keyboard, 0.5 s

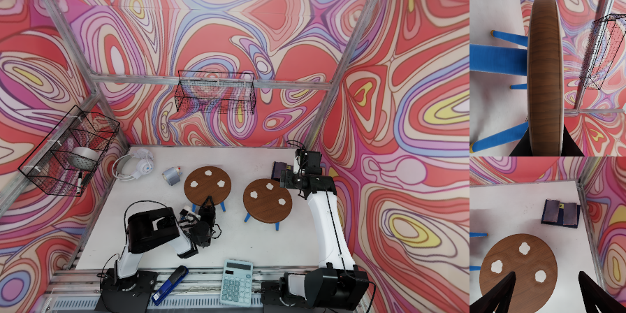R 261 641 460, 5 77 63, 100 0 -7, 80. L -85 789 440, 5 0 100, 0 -100 0, 20. Camera 915, 3 74 67, 100 -4 0

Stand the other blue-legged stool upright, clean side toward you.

R> d7 f10 w11 e1 x1 L> a1 f3 s2 j1 x20
